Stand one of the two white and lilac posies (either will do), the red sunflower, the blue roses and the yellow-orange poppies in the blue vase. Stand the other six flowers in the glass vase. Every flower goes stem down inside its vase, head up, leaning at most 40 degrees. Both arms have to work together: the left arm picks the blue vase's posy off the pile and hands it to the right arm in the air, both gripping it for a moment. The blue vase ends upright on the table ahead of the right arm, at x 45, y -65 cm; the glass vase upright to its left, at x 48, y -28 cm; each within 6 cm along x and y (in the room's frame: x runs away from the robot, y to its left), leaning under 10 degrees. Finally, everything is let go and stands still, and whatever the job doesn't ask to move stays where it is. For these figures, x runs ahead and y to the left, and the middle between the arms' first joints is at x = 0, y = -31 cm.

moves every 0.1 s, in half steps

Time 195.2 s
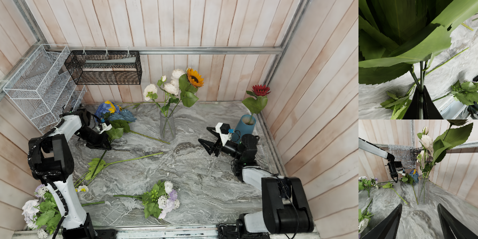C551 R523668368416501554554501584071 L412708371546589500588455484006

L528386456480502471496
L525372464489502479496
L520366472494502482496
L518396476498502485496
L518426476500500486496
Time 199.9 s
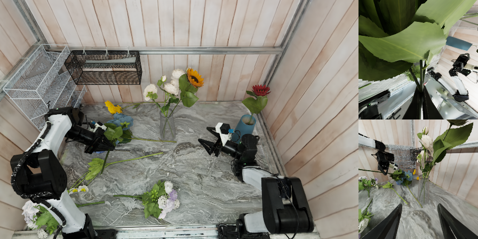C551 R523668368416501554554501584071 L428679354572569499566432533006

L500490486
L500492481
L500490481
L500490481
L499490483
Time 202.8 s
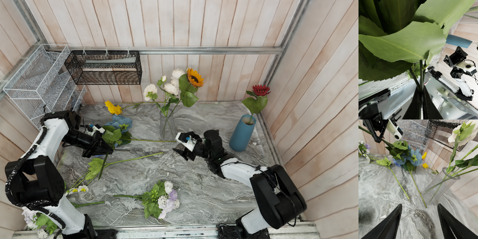C551 R493684367419532549540469586071 L428678350573569500565431531006

R448550522510504461495
R450550528512504458495
R456542529512504462494
R452544531512504462494
R452548536513504461494
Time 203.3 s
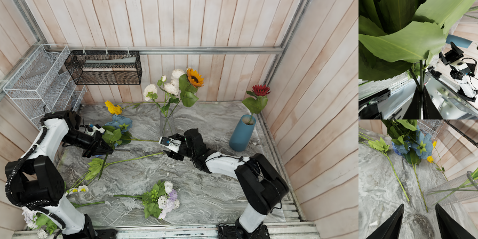C551 R481693370428547551531456584061 L428678350573569500565431531006

R454544535512502462494
R453548534512502462494
R457546535512502462494
R456544536511502464494
R474534526508502472494
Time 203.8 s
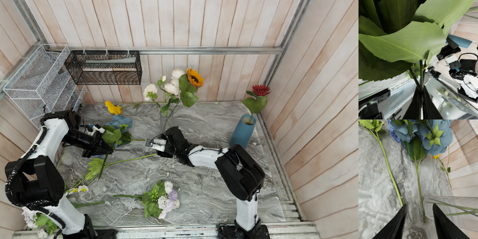C551 R470701376437557553519445582051 L428678350573569500565431531006

R483530520506502475494
R486526519505502477494
R480524521506500480494
R479524515504500482494
R486522510503500483494
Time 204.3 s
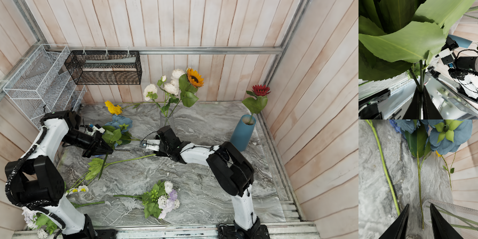C551 R466705379443562554512441580041 L428678350573569500565431531006

R488520511504500486495
R488516511504500486500
R488516511503500488500
R486516510503500488500
R490514508502500489500
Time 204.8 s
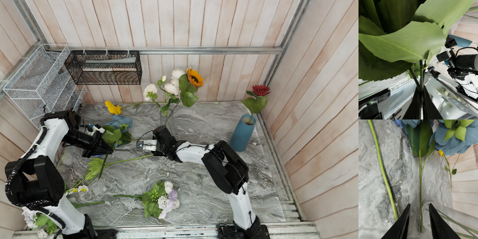C551 R463707381447565555508439579037 L428678350573569500565431531006

R495512504503502492500
R498508503501502494500
R498506503
R499506502
R498506503
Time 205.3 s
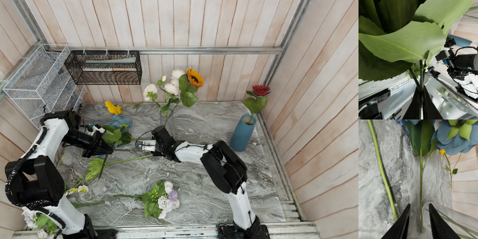C551 R463708381449566556507439579037 L428678350573569500565431531006

R498504503
R499504502
hold
hold
hold
R488512511
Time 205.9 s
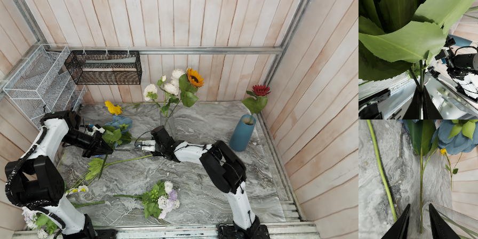C551 R463709381450566556506438578037 L428678350573569500565431531006

R479526527
R481524523
R483526523
R486518522
R480512528
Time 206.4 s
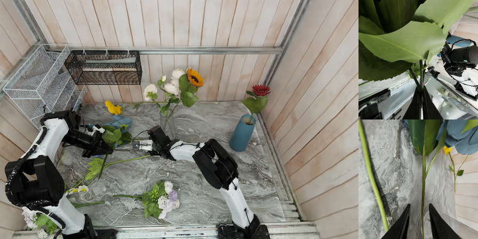C551 R458714385450567556506438579037 L428678350573569500565431531006

R488508519
R490508515
R492508514
R489508517
R493510515
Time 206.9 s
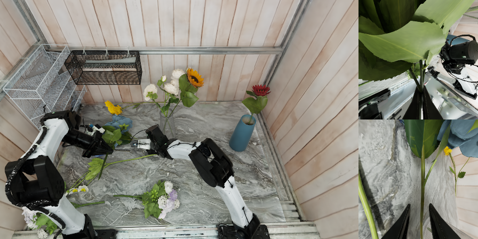C551 R456717388450566556506438578037 L428678350573569500565431531006

R493512515
R492510514
R494506513
R497504508
R501502506
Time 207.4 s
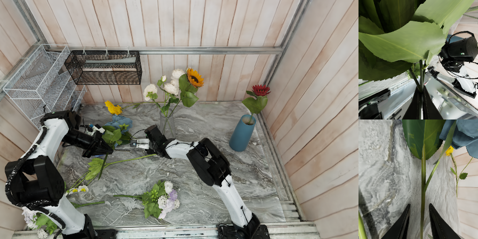C551 R454718390450566556506438578037 L428678350573569500565431531006

R502500504499500502464
R502502504499500502464
R502502504499500502487
R503504502
R503504502
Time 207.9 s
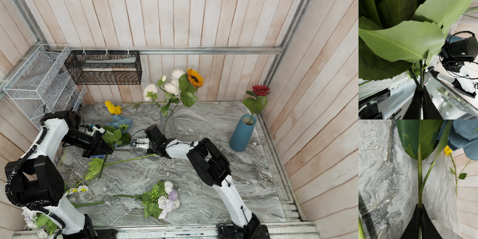C551 R454718390450566556506438578005 L428678350573569500565431531006

R503502502
R503502502
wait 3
R502498501499504502497 L501500498
R503496499500506504497 L500498496
R504492500499510506497 L500500493
R504490500497514508497 L501500491
R506488501498516511497 L499498476
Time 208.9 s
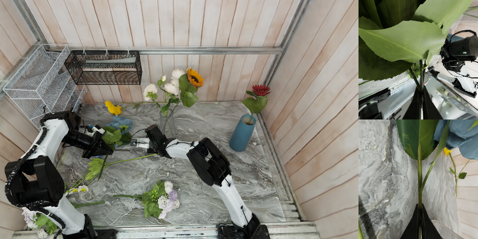C551 R454718390450565556507438578005 L428678349573569500565431532006

R507486500498518511497 L496496465
R507484497498518511497 L494494454
R508484495495520511497 L494490449
R511486493496522510497 L494490445
R516488493495522508497 L497492441
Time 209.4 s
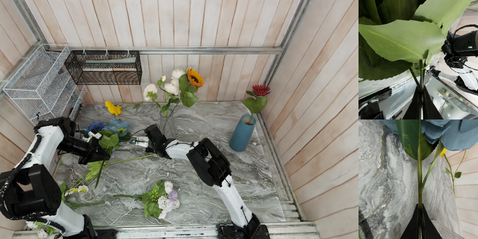C551 R453716391449562560515438577005 L426678342573568503564430531006

R519492496495520504497 L499492452
R513486491496516507497 L498498458
R509482489496514507497 L496502465
R507482488495514508497 L494506464
R503480488496512510497 L495502471
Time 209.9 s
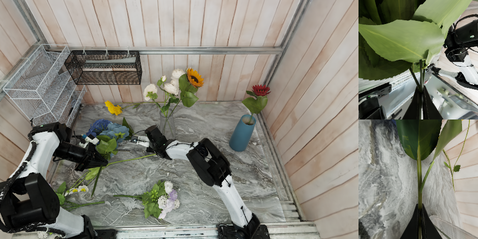C551 R455716393453562563521438576005 L426676335574568502564429531006

R501478487497510508497 L495502473
R501480487496508507497 L495504473495502504496
R501478487496506507497 L495506471495502504496
R500478486496506507497 L495504471495502504496
R500480488497504505497 L494504472495504504496
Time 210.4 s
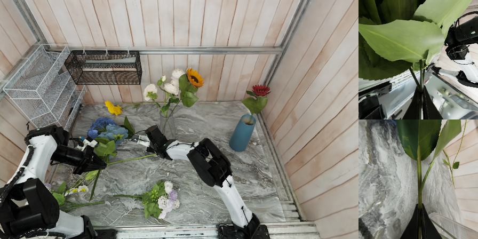C551 R457716392455562564525440576005 L426676332574567504563429530006

R498482492 L494506475493504503496
R494484494 L497508479492504505496
R494486499 L497506482491504504496
R494486501504498500497 L497506482491502504496
R495486504506498501497 L497504482491502504496
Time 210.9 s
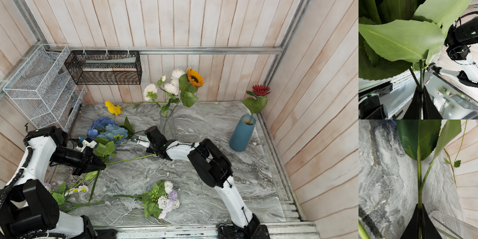C551 R457716391455563563526442577005 L425676331574567504564429529006

R497486505506498501497 L497504482491502504496
R497486505506498501497 L498504485491502504496
R494486506506498501497 L500502486492502502496
R494488506506498501497 L501500487493502500496
R495492504 L503498488492500497496
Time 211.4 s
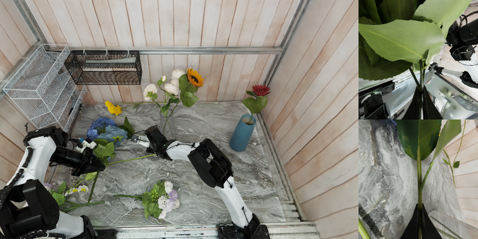C551 R457715391455563563526441577005 L424677331572570503566431529006

R495492504 L505496489492500497496
R498494503 L505496489492500497496
R499496502 L505496489493500496496
L505496489493500496496
L506496490493500496496
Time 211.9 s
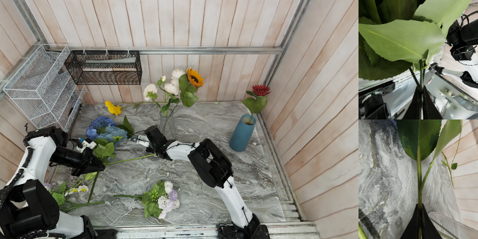C551 R456714391454561564526440576005 L424677331572570503566431528006

L506496490492500497496
L506496490492500497496
R500510500499500494497 L509484489504502500496
R497520501499500487497 L512472489515506502496
R496528500497500482497 L515462488526510504496
R494538501498500477497 L516456489532512506496
R499544502496502481529 L519454493530514505496
R508558498493502481529 L517454499530514505496
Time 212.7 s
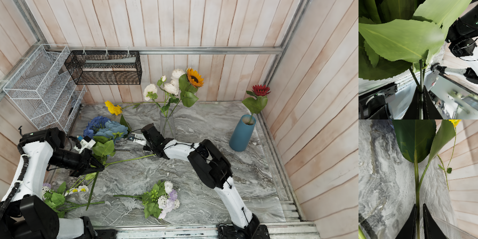C551 R453710392455560566524436573022 L426672328569572509570430515006

R514570497490502482519 L517452503533514504496
R517574496488502481500 L516450505537512504496
R528554475487502483500 L517452506541510507496
R539534456489502484500 L517454511544510509496
R542518448490502486500 L514460518541508509496
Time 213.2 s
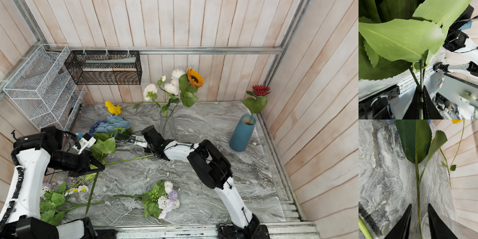C551 R455713390457562565522437574032 L428666326567573515573432501006

R546482441492502495500 L510462530547506511496
R543444447497502505500 L507464542554504515496
R541444457499504509500 L501468550554502515496
R547452459498506518500 L500468561564500519496
R551464456496508526500 L497470573569500522496
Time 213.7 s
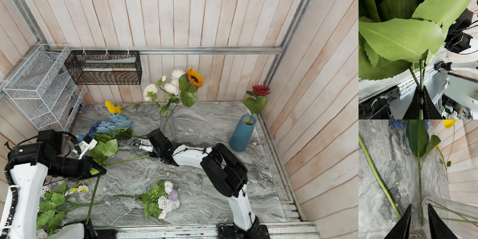C551 R465705378457563565523438575032 L433662320564573522576436489006

R546480460494506525500 L495470579567500521496
R543466465495506535500 L494460586572498521496
R543456468497506543500 L496454589576498522496
R542462474496506540500 L496454589571498518496
R542456474497506543500 L501446593578496515496
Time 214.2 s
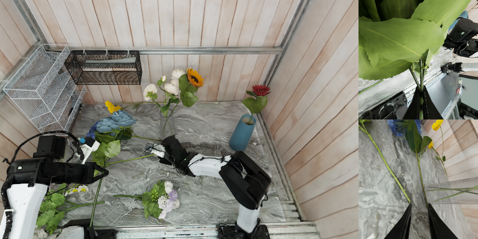C551 R476699370449556565536445575032 L435661320558574534581447475006

R541452472496506547500 L505440598581494513496
R538462469496504540500 L507440594578496511496
R541456469495504542500 L514426598582494504496
R542452467497504546500 L520418604588492499496
R540464471494504539500 L522418601582492497496
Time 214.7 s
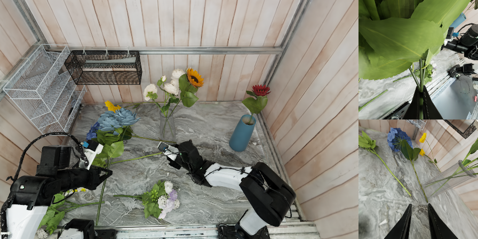C551 R485692363441545567550455574032 L437663320555570545583457465006

R536454468496502540500 L526406601588490491496
R532442468497502543500 L534392604595490488496
R525460475496500533500 L529392596586490488496
R510476487495500523500 L518384592575488486496
R498498499495498511500 L509380588566486482496
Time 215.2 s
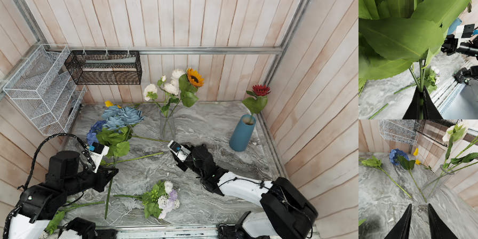C551 R491682358435531569560467572032 L442664324554562557583467456006

R503508495493498507500 L511386580564490484496
R511482483494498517508 L525386577574492480496
R521456471495498527508 L539382577585494480496
R518458476497498524505 L537378573582494478496
R508478486495498516500 L525366573574490476496
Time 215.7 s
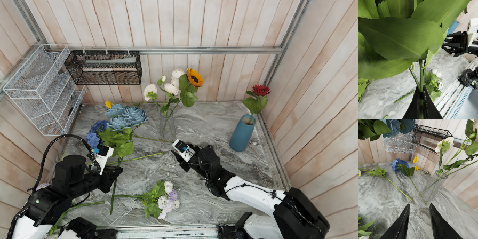C551 R494674355431522569564473572040 L445666326555556562583473451006

R501514498491498504500 L512360571565488475496
R500526500489498498500 L512364564561490474496
R503516495491498504500 L519368559564492474496
R506486487491496511513 L536364567574494473496
R506486487492496509513 L536370563571494474496
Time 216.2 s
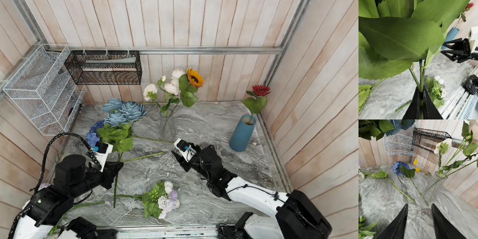C551 R494672354430521568564477573049 L446664330554549568584477451006

R506458480495496516506 L547368565575496471496
R502474485495496511500 L535364562567494471496
R499490490494498506500 L526366556561494470496
R499480487493496507500 L533364556564494469496
R497456482495494511513 L552362563572496467496
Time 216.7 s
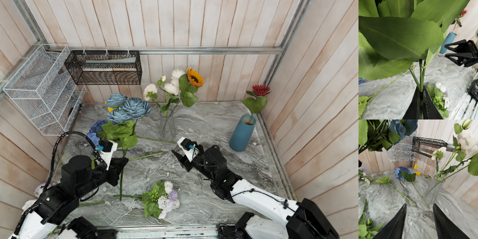C551 R495666351428516568565482574055 L450662334554541573583482448006

R498456485497496512513 L549368557568496470496
R492434483499494516506 L555362563572496467496
R490458489496494510500 L537354554569494465496
R491476492497496505500 L526352545563494464496
R493490496 L516354531557496465496
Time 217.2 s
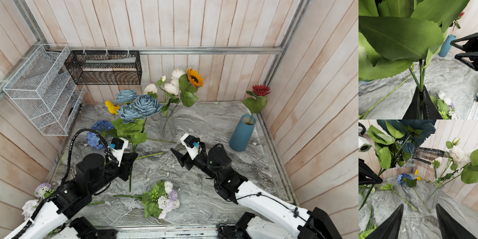C551 R496658350426510567565486574065 L457663340555535576583488446006

R493470489496496507500 L532352539563496464496
R492468490497496508500 L533358535560498464496
R494466491499496506500 L529362532557498465496
R493448489500496512506 L540368542563496464496
R491432480499494516506 L557364552571498462496
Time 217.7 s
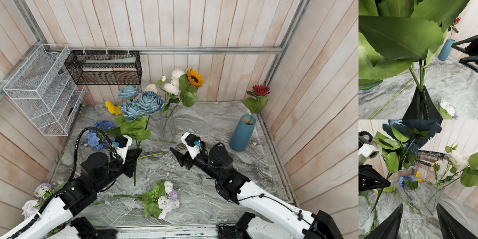C551 R495654348425508566565489575067 L461661343556529578583491444006

R492438483499494513500 L551360546568498462496
R495458490499496509500 L531356534562496461496
R497488498 L511348516559496459496
R496504500 L505342510555496457496
R496502500 L503354507550498461496
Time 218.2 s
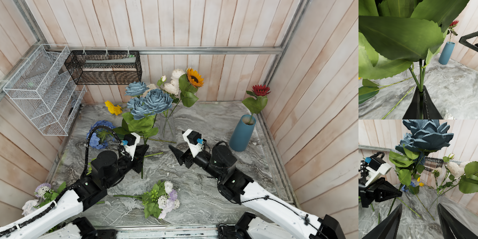C551 R495646346424503565565492576070 L467661349556522580582496443006

R494476491497496505500 L523362519555498461496
R494466491499496506500 L528364522557498462496
R494448487500496512500 L539372532559500462496
R497446486501496513500 L538376531557498462496
R498450485501496513500 L534372528558498461496
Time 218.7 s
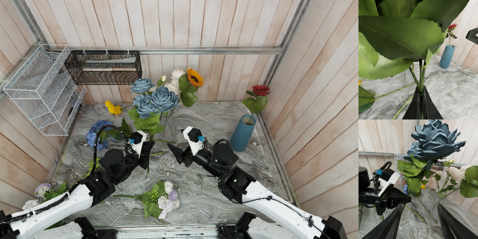C551 R494640345423499563563496577070 L473661353557515581581500442006

R499458487501496510500 L529370521558500461496
R497466489500498507500 L522364518557500458496
R498470492500498507500 L518362513554498458496
R498474492500498507500 L515364510552498459496
R501474494501498506500 L515364507550500461496
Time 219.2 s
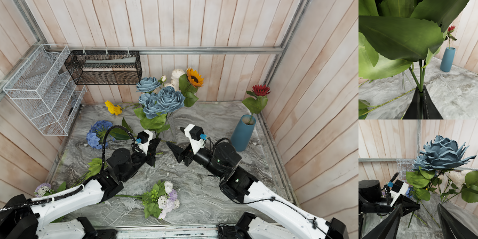C551 R493635343422496562562498578070 L478661357558508581581504442006

R500472493501498506500 L512366507549500460496
R500470493501500506500 L512364507549500460496
R500476493 L508362505546500460496
R500484496 L506360501546500460496
R503490502 L504358498544500459496
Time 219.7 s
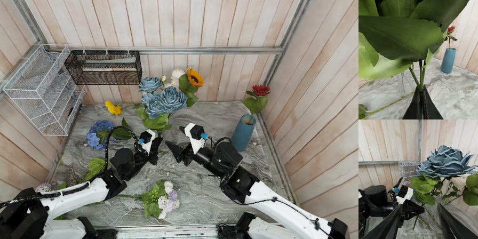C551 R493632342421494561561500580070 L480662359558505581581505441006

R505490503 L502358497544500459496
R503490502 L500364496543500461496
R503490502 L499366497540500462496
R503490502 L498372496539500463496
R503494502 L496386495535500467496
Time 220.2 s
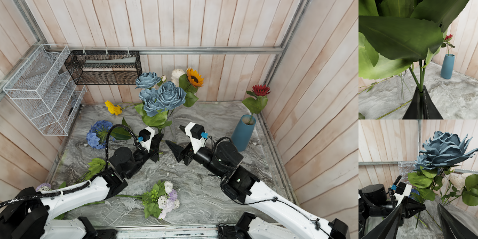C551 R493631342421494561561500579070 L481657359559498581581505442006

L494406491530500471496
L494422491525500475496
L493434493523500479496
L493442493522500480496
L493450493518500483496
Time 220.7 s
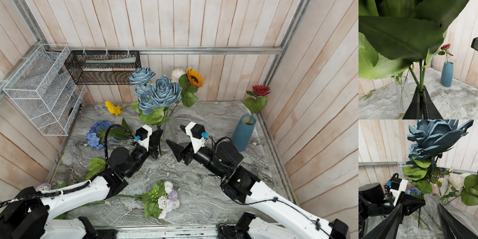C551 R493631342422494562562500579070 L481649359558487580581503442006

L494460494513500487496
L494472494510500492496
L495484497506500494496
L497490498
hold
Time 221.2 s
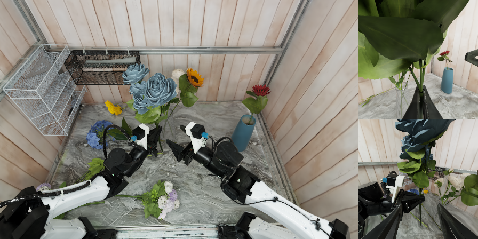C551 R493631342422494562562500579070 L480644359557480580582502442006

hold
L500506500
L500506500
L500506500
L500506500
L500506500
L500506500
L500506500
L501506498
R478504520500498500472 L501506498
R456506541500498500472 L500506500
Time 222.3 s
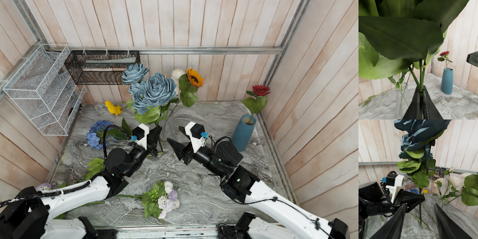C551 R493631342422494562562500579057 L480644359557479580582502442006

R437508555502498501486 L500506500
R436500554 L500506500
R447486543506498506500 L500506500
R457470535510500511500 L500504500
R467468526510500511500
